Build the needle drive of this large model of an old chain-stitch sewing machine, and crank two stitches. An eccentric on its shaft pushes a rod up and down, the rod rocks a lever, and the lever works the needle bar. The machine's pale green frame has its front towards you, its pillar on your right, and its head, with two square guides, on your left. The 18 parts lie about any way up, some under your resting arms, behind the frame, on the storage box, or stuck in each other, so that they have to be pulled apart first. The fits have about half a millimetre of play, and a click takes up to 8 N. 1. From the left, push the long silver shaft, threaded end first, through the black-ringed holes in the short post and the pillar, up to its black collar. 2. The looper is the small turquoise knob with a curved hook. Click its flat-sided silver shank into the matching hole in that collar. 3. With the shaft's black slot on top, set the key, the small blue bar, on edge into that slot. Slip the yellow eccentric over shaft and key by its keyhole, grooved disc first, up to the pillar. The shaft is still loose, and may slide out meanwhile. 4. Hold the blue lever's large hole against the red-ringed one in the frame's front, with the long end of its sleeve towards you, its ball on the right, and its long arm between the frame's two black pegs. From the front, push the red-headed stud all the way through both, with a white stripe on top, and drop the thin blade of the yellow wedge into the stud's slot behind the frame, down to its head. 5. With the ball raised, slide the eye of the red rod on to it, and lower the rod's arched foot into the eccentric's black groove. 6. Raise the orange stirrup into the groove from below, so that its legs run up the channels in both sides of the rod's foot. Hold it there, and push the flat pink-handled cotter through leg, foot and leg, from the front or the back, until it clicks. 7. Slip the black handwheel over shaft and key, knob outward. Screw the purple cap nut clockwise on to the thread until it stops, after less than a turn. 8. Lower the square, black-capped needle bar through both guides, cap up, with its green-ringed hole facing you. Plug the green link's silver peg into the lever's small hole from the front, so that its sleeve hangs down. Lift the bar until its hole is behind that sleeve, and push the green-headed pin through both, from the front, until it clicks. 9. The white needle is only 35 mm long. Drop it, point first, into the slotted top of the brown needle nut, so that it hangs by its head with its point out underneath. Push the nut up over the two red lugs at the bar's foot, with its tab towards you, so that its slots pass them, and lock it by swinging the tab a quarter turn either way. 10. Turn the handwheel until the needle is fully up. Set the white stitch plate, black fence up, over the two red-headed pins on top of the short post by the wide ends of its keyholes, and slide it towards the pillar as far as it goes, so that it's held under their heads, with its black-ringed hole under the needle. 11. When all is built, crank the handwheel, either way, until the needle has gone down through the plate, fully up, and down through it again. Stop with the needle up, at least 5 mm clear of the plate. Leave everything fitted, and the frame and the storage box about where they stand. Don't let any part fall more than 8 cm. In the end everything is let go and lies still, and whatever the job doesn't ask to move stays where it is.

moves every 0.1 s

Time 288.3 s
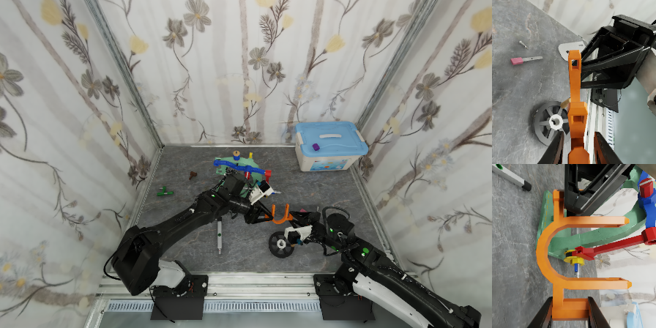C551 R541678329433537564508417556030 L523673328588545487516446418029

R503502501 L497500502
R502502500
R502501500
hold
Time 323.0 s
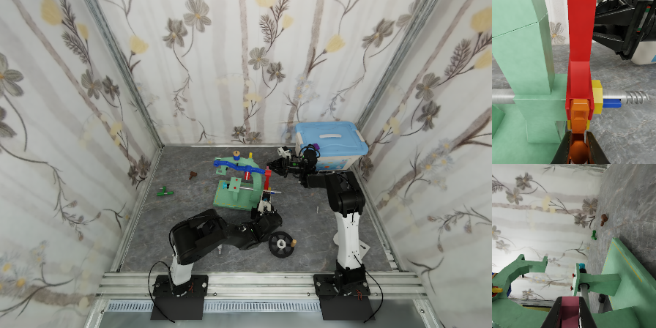C551 R525689399401502510503599511015 L522701362515529595599499485015

R500503499
R501504499
R501505499
R501505499
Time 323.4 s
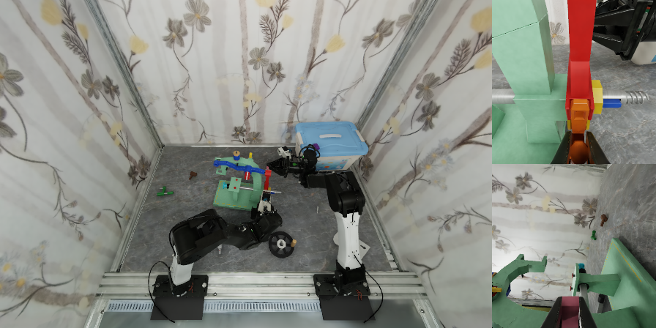C551 R525689399401502510503599511015 L522701362515529595599499485015

R500505498
R500504498
R500503498
R500502499
R500502499
R500502499
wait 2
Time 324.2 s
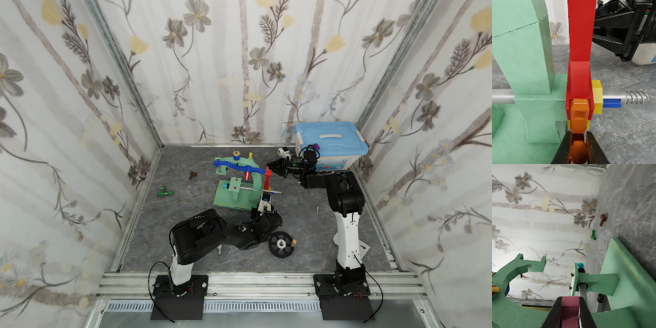C551 R525690399401502510503599511015 L522701362515529595599499485015

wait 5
R500501497
R500501495
R500501495
R500499495
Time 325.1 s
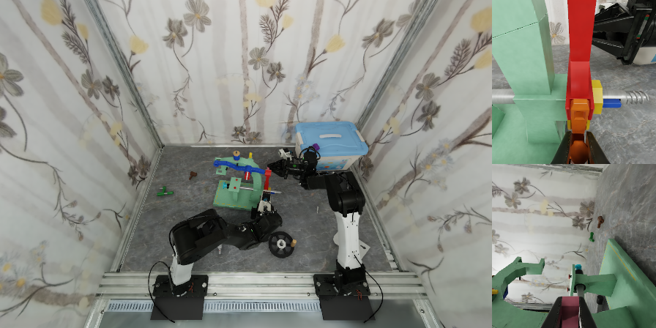C551 R526691399401502513504600508015 L522701362515529595599498485015

R498495495501497499490
R498494494502497500490
R498494494502497500490
R498493494502496500490
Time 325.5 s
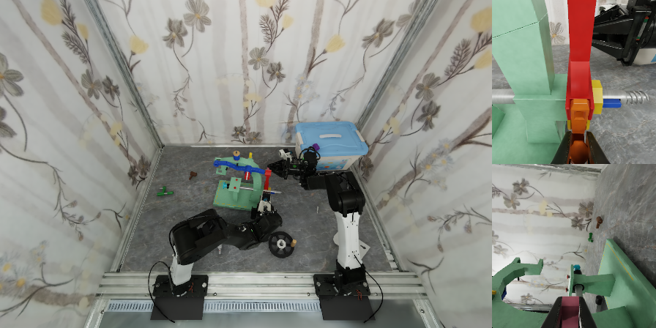C551 R526692399401503513504600508015 L522701362515529595599498485015

R498493494502496500490
R498493494502497500490
R498493495501497500490
R498492495501497500490
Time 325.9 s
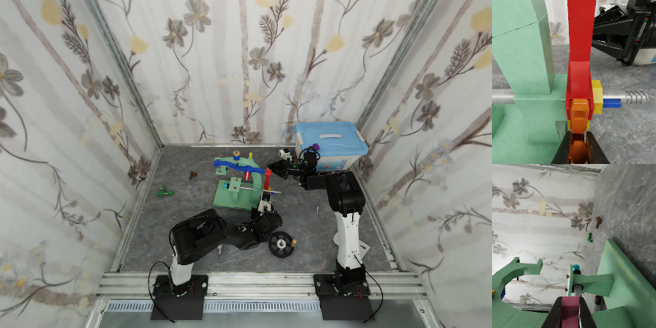C551 R526692399401503513504600509015 L522701361515529595599498485015

R498492495501497500490
R498493495501497500490
R498493495501497501490
R498493495500497501490
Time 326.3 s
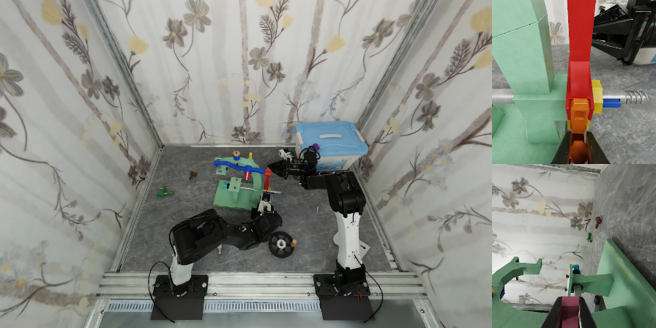C551 R526692399401504513505599510015 L522701361515529595599498485015

R498494496500497501490
R499493497500498501490
R499493498500500501490
R500492499501501502490
R500493500501503502490
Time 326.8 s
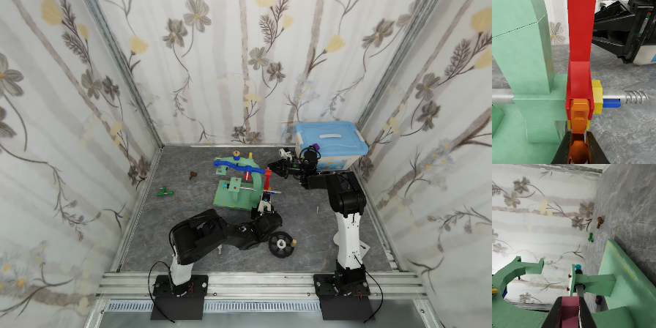C551 R526690399401503513504599511015 L522701361515529595599498485015

R500496500500503501490
R500499501499503501490
hold
hold
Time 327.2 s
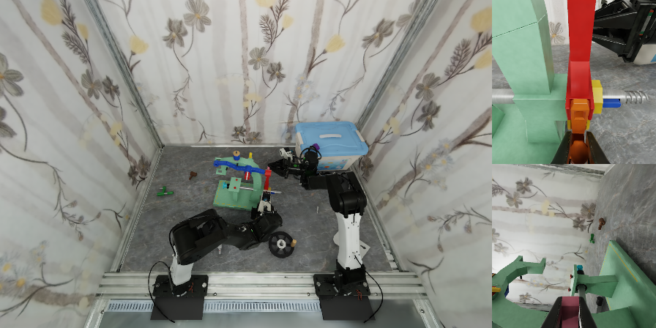C551 R526689399401502514504599511015 L522701361515529595599498485015

hold
R501501502
R505500509500505500490
R507499514501507500490
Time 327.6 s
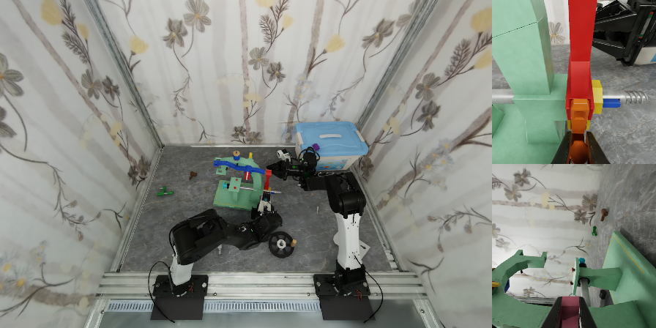C551 R524690396400502509503600509015 L522701361515529595599498484015

R505499513502507500490
R506499510502509499490
R507498507503510499490
R506499504503509499490
R504499502503506499490
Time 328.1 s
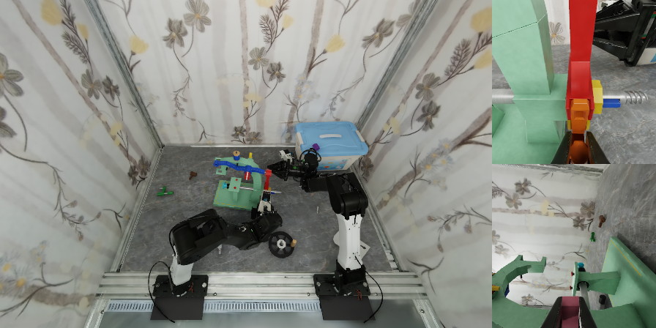C551 R526690396401503515504600509015 L522701361515529595599498485015

R502499500503504500490
R501500499503503500490
R500500498503502500490
R500501498
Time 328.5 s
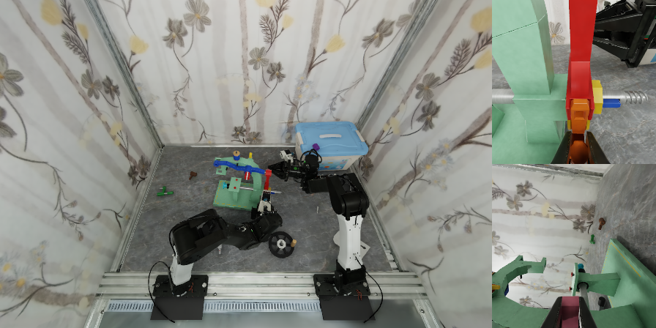C551 R526689396402502517504599510015 L522701361515529595599498485015

hold
hold
hold
hold
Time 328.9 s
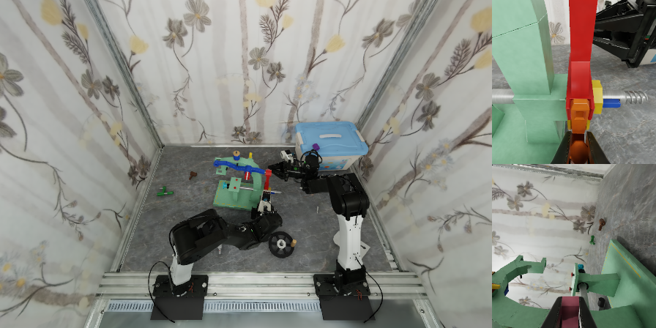C551 R526689396402502518504599511015 L522701361515529595599498485015

hold
hold
hold
R497502498500496499490
R495502496499493499490
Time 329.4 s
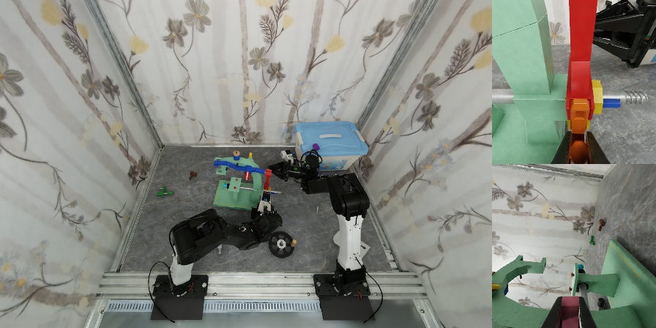C551 R526689396402502518504599511015 L522701361515529595599498485015

R496502496499494499490
R496503494499494499490
R496503493498495499490
R496503491498495499490
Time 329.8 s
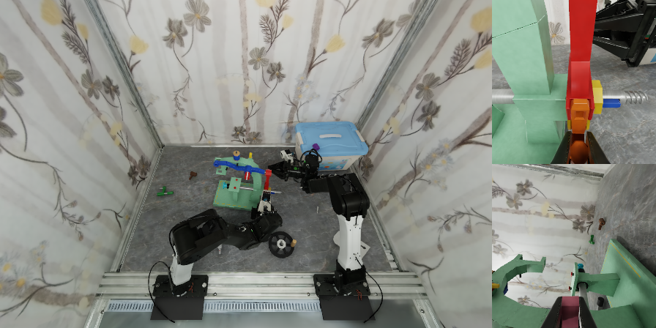C551 R526689395402502517505599512015 L522701361515529595599498484015

R496504489498495500490
R496504488498496500490
R497504490498496500490
R497504492498496500490
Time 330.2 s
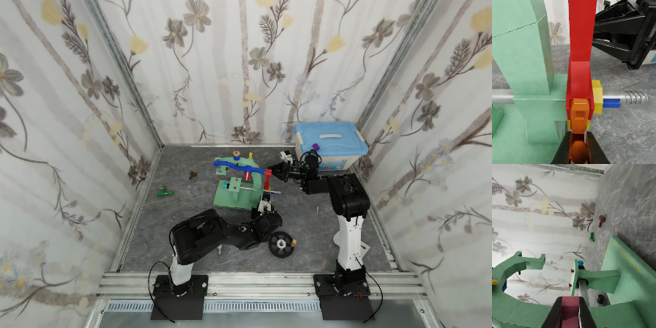C551 R526689394401503516505599512015 L522701361515529595599498484015

R498503494498497500490
R498503494498497500490
R498503495498497500490
R498503495498497500490
R498503495498497500490
R498503496498497500490
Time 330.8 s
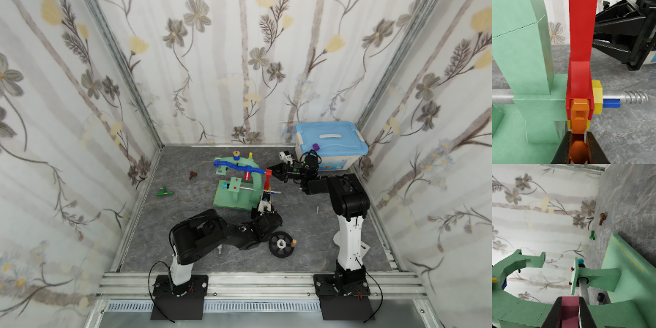C551 R525689393401503514504599512015 L522701361515529595599498484015

R499503498
R499502499
R499502499
R500502499
R500502499
hold
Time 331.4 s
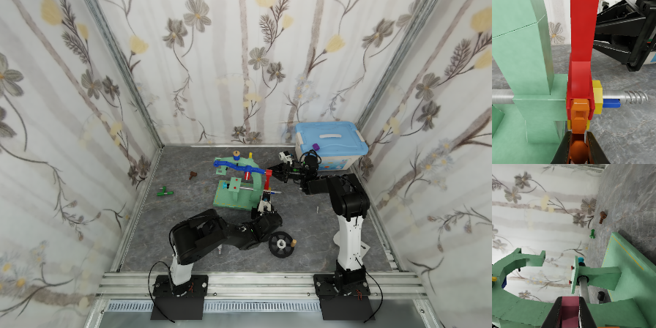C551 R525690392401503513504599511015 L522701361515529595599498484015

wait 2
R499502497499499500490
R497503494498497500490
R497504492498498500490
R497503490
R497503489
R497502488
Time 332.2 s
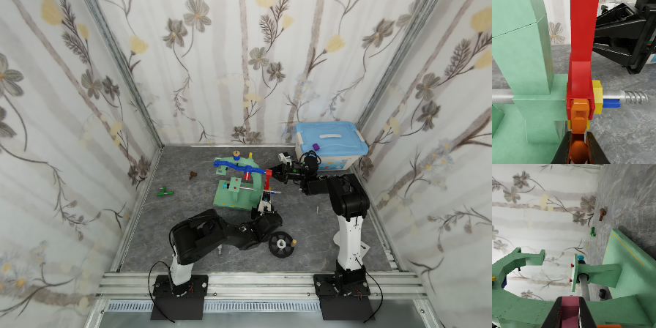C551 R525690391401503513504600509015 L522701361515529595599498484015

R497502486
R496502485
R496502485
R496502485
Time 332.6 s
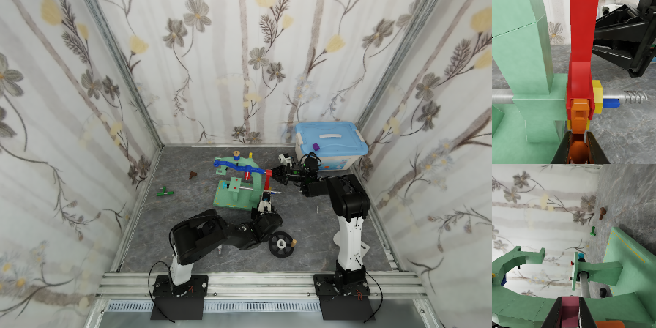C551 R525691390401503513504600508015 L522701361515529595599498484015

R496502487
R496502488
R496501490
R496501490
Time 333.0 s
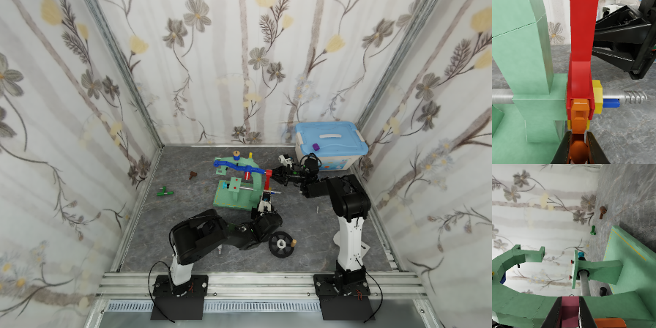C551 R525691389401502513504600509015 L522701361515529595599498484015

R496501491
R496501491
R496501492
R497501493
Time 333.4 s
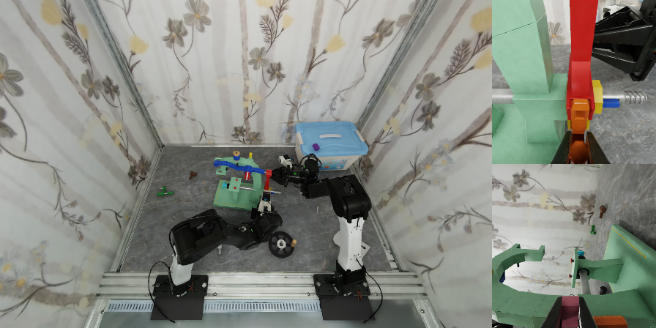C551 R525691388401503513504600508015 L522701361515529595599498484015

R497501495
R497501496
R498500497
R498501497
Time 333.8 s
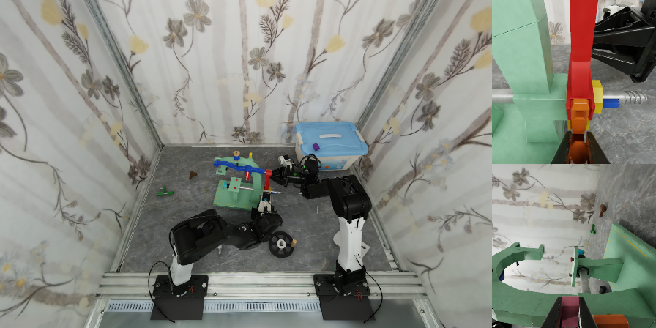C551 R524691387401503513504600509015 L522701361515529595599498484015

R498501498
R498501498
R498501498
R499501498
R499501498
R499501498
R499501499
R499501499
hold
R498501495500498500490
R497501492
R497501492
R497501490
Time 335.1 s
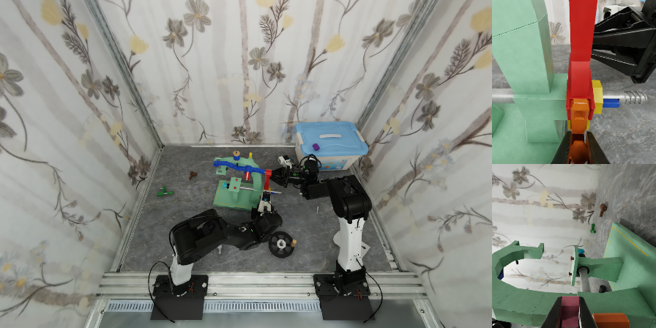C551 R524691387401503513504599510015 L522701361515529595599498485015

R497502489
R497502488
R496502487
R496502487
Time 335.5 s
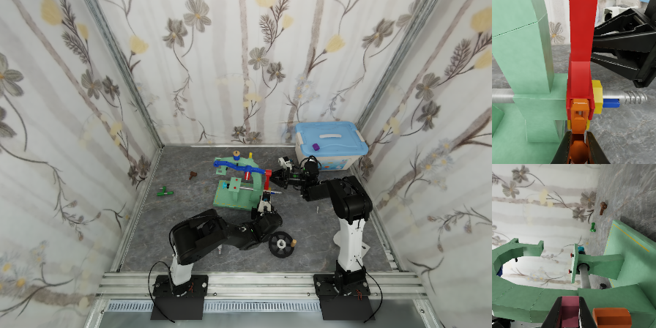C551 R524691384401503513504599510015 L522701361515529595599498485015

R496502487
R497501489
R497501491500497501490
R496501492500497501490
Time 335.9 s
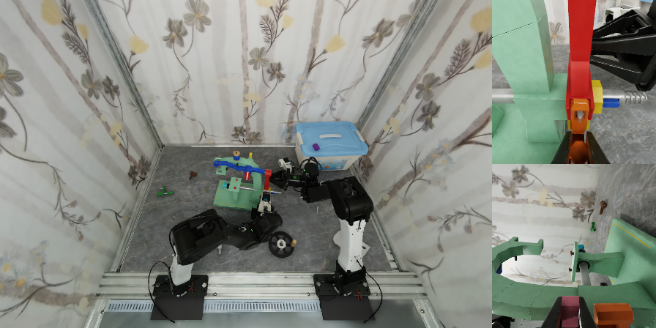C551 R524691383401503514504599509015 L522701361515529595599498485015

R497501493500497501490
R497501494500497500490
R497501494500497500490
R497501495500497500490
R497500495
R497501495
R498501495
R498501496
R498500496
R498501496
R498501496
R498501496
R498500496
R498501496
R498500496
R498500496
R498501496
R497502492499496500490
R496504488498494500490
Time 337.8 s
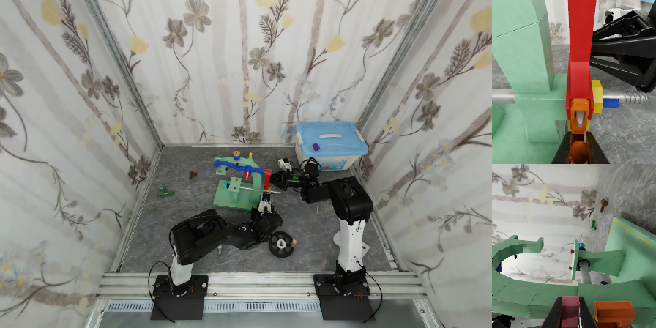C551 R524691382401503513504600509015 L522701361515529595599499485014

R494505482497491500490
R493507476496488499490
R492508471495485499490
R491509466495483499490
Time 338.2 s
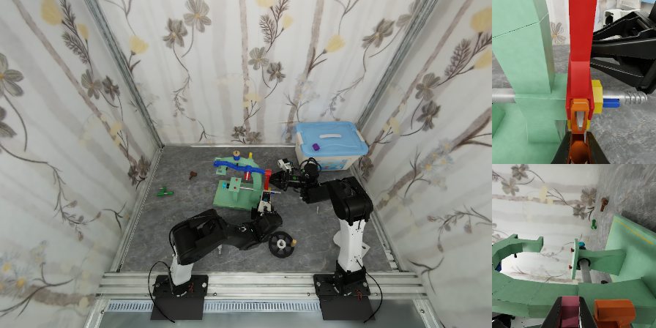C551 R523691382401503512504600509015 L522701361515529595599498485014

R491508467495483499490
R491508468495483499490
R493507474496486499490
R494506479496489500490
R495505483497491500490
R495505484497491500490
R496504486498493500490
R497504489498494500490
R498503492498496500490
R499502495499497500490
R500502497499498500490
R499502497
R499502497
R499502497
R499502497
R499502497
R499502497
R499502497
R499502497
R499502497
R499502497
R499502497
R499502497
R499502497
R500502499499499500490 L500500500500500499515
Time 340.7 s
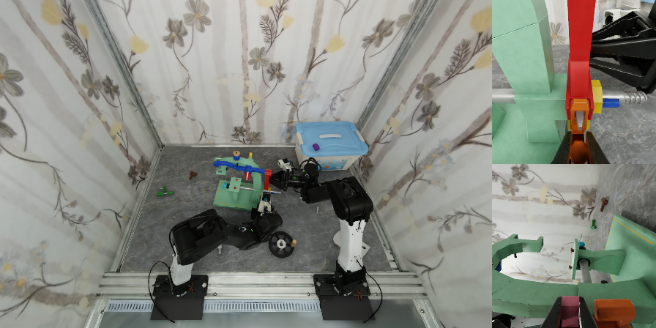C551 R523691382401503512504600509015 L522700361515528595599499485015

R500501501500500500490 L500500500500500499515
R500501501500500500514 L500501500500500499512
R501502501498500500509 L493515497497499505500
R501502502498500500506 L493515497497499505500
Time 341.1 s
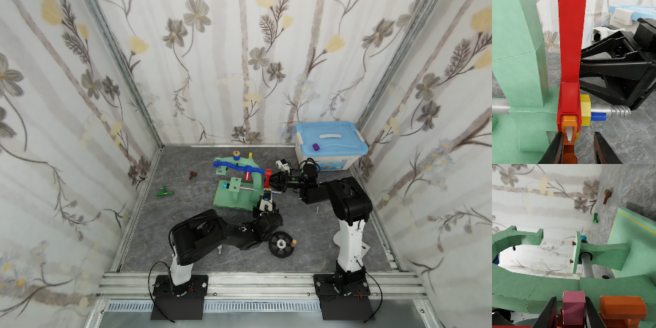C551 R522691379400502507503599511024 L524696362517524596598493484028

R506502511498505499500 L492516498496499506500
R506502511498505499500 L492517498496499506500
R506502511498505500500 L492516498496499506500
R505501510498505500500 L492516498496499506500
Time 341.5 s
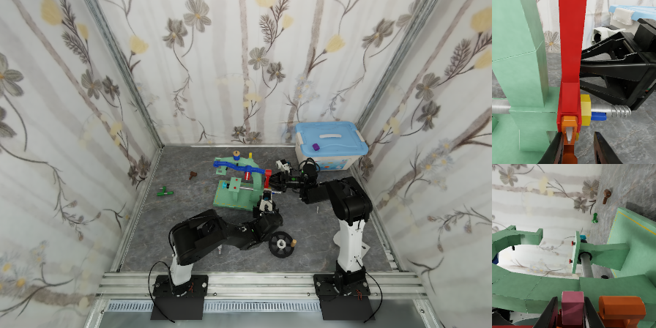C551 R522691379400503507503599511023 L524696362517524596598493484028

R505501510498505500500 L493515498496500506500
R505501510498505500500 L493515498496500505500
R505501510498505500500 L494513498497500505500
R505501510499505500500 L495512498497500504500
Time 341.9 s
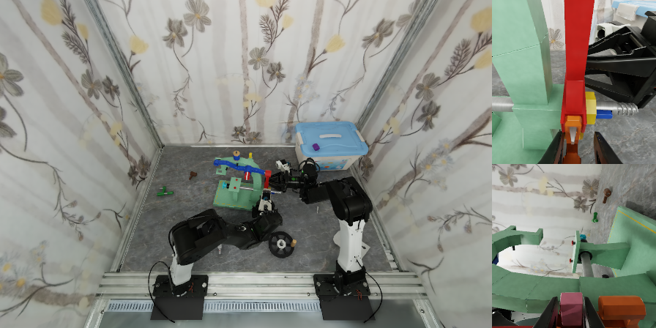C551 R522691379400503507503599510023 L523698362516526595599495485028

R504501510499505500500 L497510497498500504500
R504500509500505500500 L499507497
R503500509500504500500 L500505498
R503500508501504500500 L500503498
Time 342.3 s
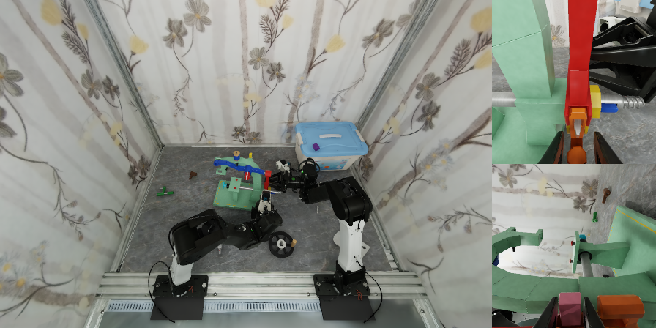C551 R522692379400503507503600508023 L522699362515528595599497485028

R502500507501504500500 L501502499
R502498506501503500500 L501502499
R501498505
R501498504
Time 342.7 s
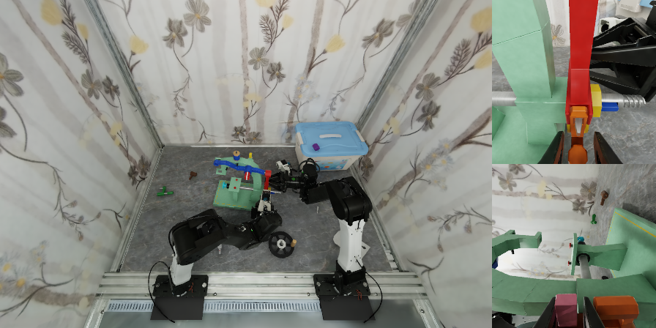C551 R522692380400503509504600507023 L522700362515528595599497485028

R501497503
R500498502
R500498501
hold
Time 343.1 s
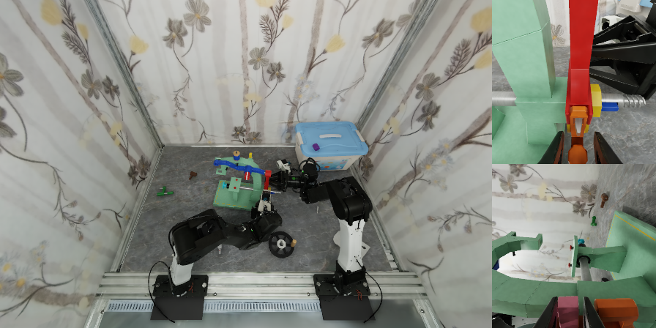C551 R522692381401503510504600508023 L522700362515528595599497485028

hold
hold
hold
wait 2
R511498498 L498496492
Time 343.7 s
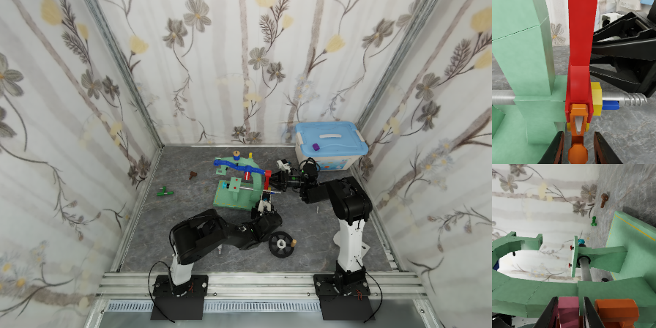C551 R522692381401503510504600508023 L522700362515528595599498485028

R522496496 L497493483
R530495493496501496500 L494490474502503502513
R532493486491501491500 L493484469504505505513
R520487475488501487500 L484478477508509508507
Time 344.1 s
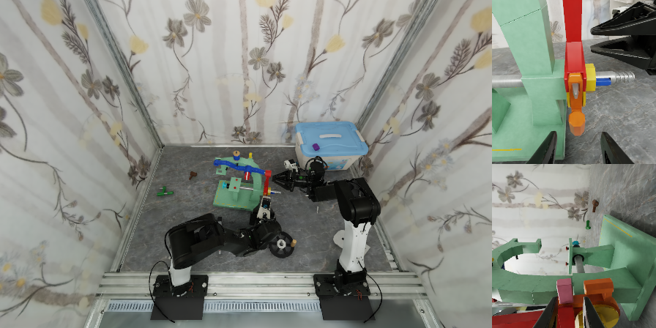C551 R532691382401508515509600502023 L521701353518528594598503480041

R509485466485501485500 L479475487511512511500
R501492461482502483500 L474476496512514513500
R497501460478503482500 L477473502513516513500
R494504460478504480500 L479473506514518513500
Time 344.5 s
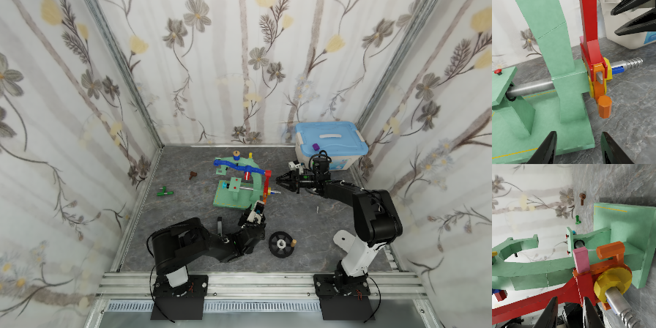C551 R533686374405525516523596487023 L510698351525524594593520470041

R494503460479505480500 L481474506515520513500
R496503461481505479500 L482478505515522514500
R499505461482506479500 L483479504516523513500
R501510463482506479500 L485480503516523513500
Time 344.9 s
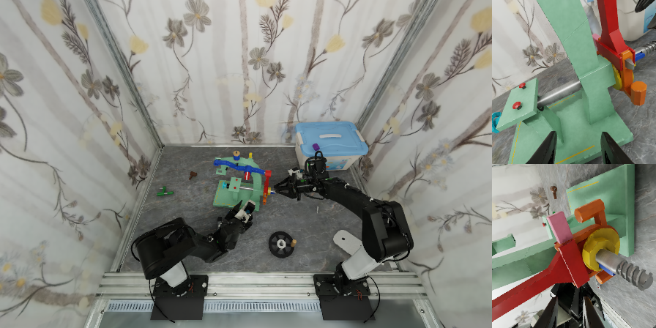C551 R531687364412546514540586469023 L499697354534520592583538460041

R504515464482506478500 L486482501517524513500
R505519467481506478500 L487483500518525513500
R506520468482506478500 L487484500518525514500
R506520468482506479500 L489484500519525514500
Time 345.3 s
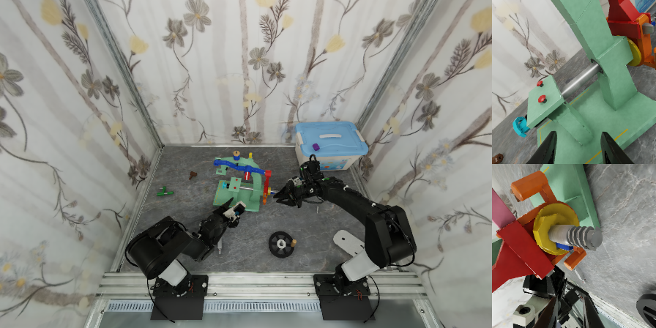C551 R532693355425565508555569453023 L489699357545519587569555453041

R506519467483506479500 L490484500519526514500
R505516467483505479500 L490485500520526514500
R504515467483505479500 L490490501519527516500
R504514466482504478500 L492493501518527517500
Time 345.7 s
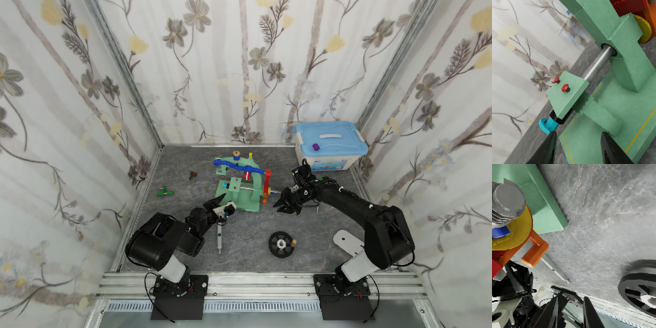C551 R531698347439579499566550443023 L479698361555516582552570452041

R504517464481503478500 L493492502518527517500
R504519462479502477500 L495489506520526517500
R505519460479502477500 L494491509519526518500
R505518460479500476500 L493495509517525519500
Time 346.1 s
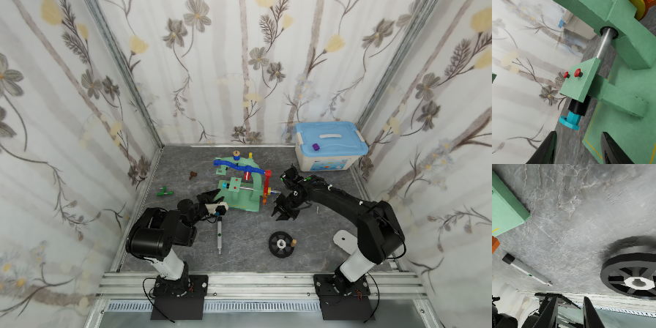C551 R529702338455588486574527438023 L472696367566513574531585458041

R506516461480499477500 L492498508515523518500
R508511470484499482500 L498501502510519514500
R509511475488500486500 L499505500507517512500
R508510479491500489500 L499505500506516511500
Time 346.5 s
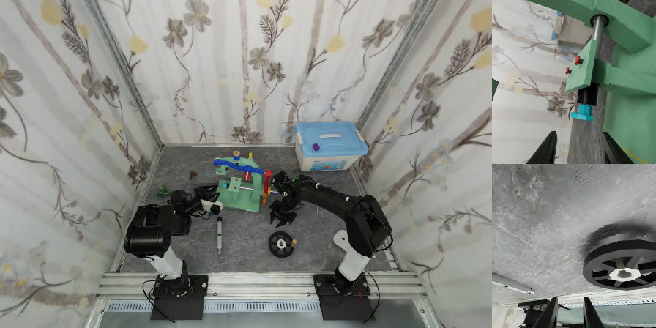C551 R529707333469591474578509438023 L469696370574515566511593465041

R505511482492500491500 L496503504506514510500
R504511483492500492500 L496502504505512508500
R504507486494501494500 L501503501503510506500
R505503488495501495500 L505504500502508504500
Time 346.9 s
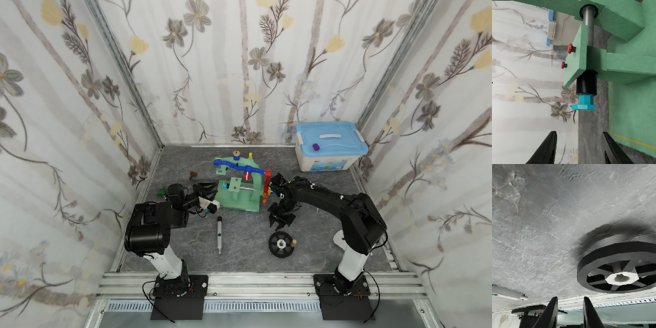C551 R529709331472592471578504438023 L467697373577519561501596470041

R505501489496501496500 L508503501501507503500
R505501489496501496500 L509501503502507502500
R505501489496501496500 L509498504502506502500
R505501489496501496500 L508497502501506501500
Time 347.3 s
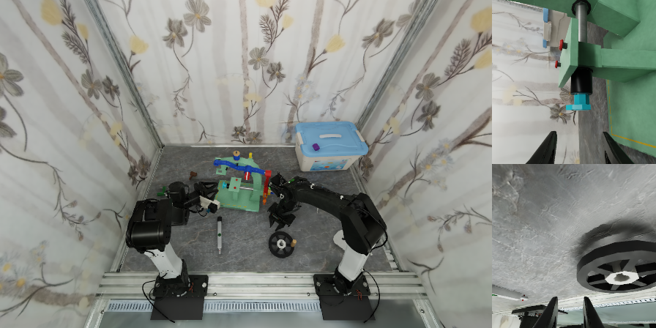C551 R529709330473592471578503438023 L467698375577520560497596472041

R505501490496500496500 L507497499501505500500
R505501491497500497500 L505497498500504499500
R504501494498500498500 L505498498500504499500
R503501496 L505497498500504499500
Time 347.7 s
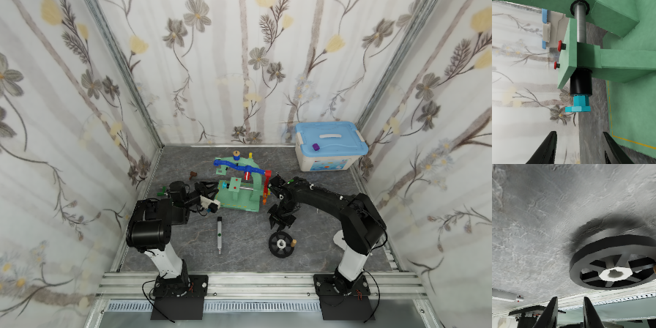C551 R530709328475591468578500437023 L468698375578520559496596472041

R502501498 L505496498500504499500
L504496498500504499500
L503497498
L502498498
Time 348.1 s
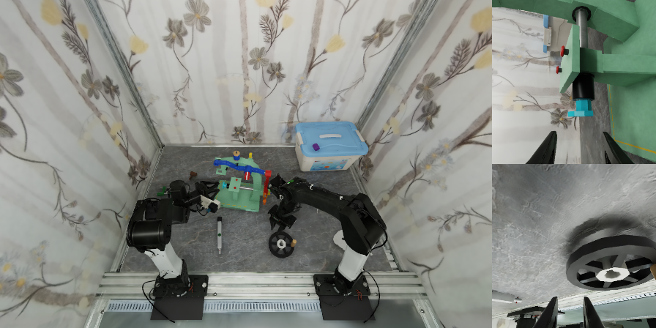C551 R530710328476591468578499437023 L469698375580520557496596473041

hold
hold
hold
hold
